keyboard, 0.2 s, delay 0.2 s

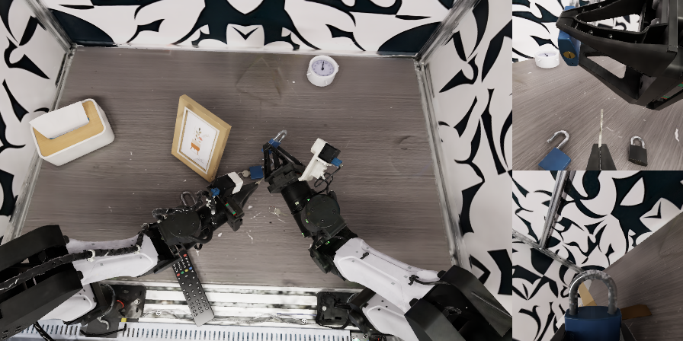R 45 578 253, -44 0 90, 50 83 25, 37. L 0 639 187, 77 14 62, 63 -11 -77, 2. Camera 777, 1 94 34, 100 -1 0

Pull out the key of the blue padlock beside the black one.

R> d11 f7 s16 k8 e1 l2 x37 L> d11 f6 s19 i2 e3 j6 x2
